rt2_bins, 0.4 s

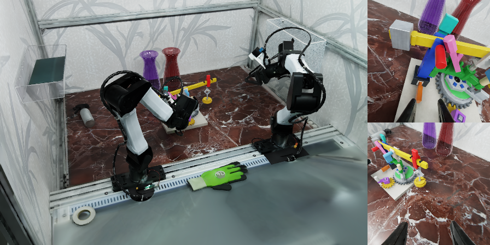R 235 -267 221, 64 58 -50, 67 -74 0, 52. L 250 96 107, 93 -6 -36, 7 -94 33, 27. Camera -805 397 861, 76 -26 -60, -32 -95 0

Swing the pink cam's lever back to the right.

0 128 128 128 128 128 128 114 135 134 159 77 116 130 179
